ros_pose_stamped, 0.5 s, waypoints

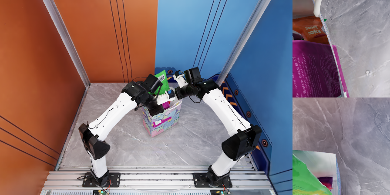R 413 -125 269, 57 31 -76, 46 -89 -2, 2. L 272 -21 280, 13 -54 -83, -96 -29 3, 3. Camera -138 51 879, 64 1 -77, 0 -100 -1
right_pose: {position: {x: 0.4127, y: -0.1255, z: 0.2688}, orientation: {x: -0.914, y: -0.217, z: -0.331, w: 0.092}}
right_gripper: {position: 0.0024}
left_pose: {position: {x: 0.2723, y: -0.0208, z: 0.2800}, orientation: {x: 0.773, y: -0.565, z: 0.222, w: 0.184}}
left_gripper: {position: 0.0027}

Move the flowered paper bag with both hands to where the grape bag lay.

right_pose: {position: {x: 0.4399, y: -0.1134, z: 0.2861}, orientation: {x: -0.900, y: -0.209, z: -0.373, w: 0.088}}
right_gripper: {position: 0.0000}
left_pose: {position: {x: 0.2982, y: -0.0069, z: 0.2936}, orientation: {x: 0.755, y: -0.572, z: 0.267, w: 0.181}}
left_gripper: {position: 0.0000}
